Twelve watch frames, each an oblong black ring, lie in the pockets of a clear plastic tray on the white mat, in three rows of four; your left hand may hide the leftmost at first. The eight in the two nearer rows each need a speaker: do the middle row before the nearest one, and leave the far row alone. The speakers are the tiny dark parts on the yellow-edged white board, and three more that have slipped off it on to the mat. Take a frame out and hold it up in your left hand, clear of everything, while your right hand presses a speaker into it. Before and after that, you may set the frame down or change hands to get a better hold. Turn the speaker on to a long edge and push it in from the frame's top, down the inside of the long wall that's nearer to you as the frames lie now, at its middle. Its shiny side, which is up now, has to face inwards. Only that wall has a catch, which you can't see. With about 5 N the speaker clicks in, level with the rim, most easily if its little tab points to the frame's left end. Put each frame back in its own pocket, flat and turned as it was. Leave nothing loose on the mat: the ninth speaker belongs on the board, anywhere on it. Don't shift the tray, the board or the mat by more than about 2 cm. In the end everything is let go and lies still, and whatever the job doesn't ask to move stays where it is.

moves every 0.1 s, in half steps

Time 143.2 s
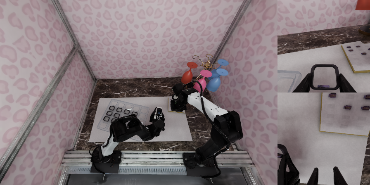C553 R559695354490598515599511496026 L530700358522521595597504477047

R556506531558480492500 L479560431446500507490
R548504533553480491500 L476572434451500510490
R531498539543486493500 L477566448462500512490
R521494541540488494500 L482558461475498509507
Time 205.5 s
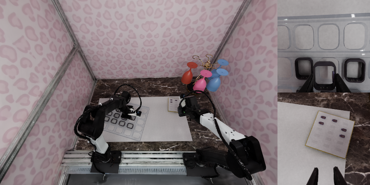C553 R570696358490581557598499518027 L479710349534594493469504405037

hold
L498504498498500500490
L498508498
L497512496494500501490
L497516496494500501490
L497518496492500502490
L497522495491500504490
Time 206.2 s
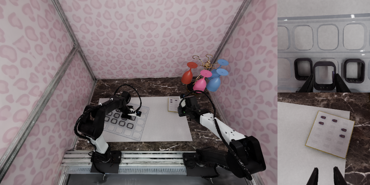C553 R570696358490581557598499518027 L480710349534594492469503405037

L494524493491500504490
L494526493491500504490
L495524495491500504507
L494526493491500504500
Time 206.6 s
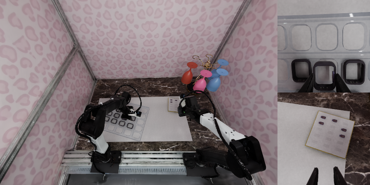C553 R570696358490581557598499518027 L479712349534594490469501405037

L494528493489500504500
L494526493489500504500
L494524493491500504500
L495518495493500504500
